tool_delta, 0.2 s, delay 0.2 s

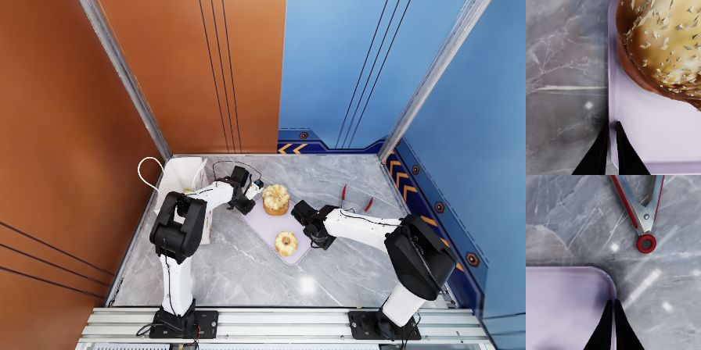R 220 770 330, 27 93 25, 69 -1 -72, 6. L -65 775 469, 27 93 24, 69 -1 -72, 9. Camera 793, 0 76 64, 100 0 0

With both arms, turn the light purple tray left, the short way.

R500499502500500500515 L495499502501499499491
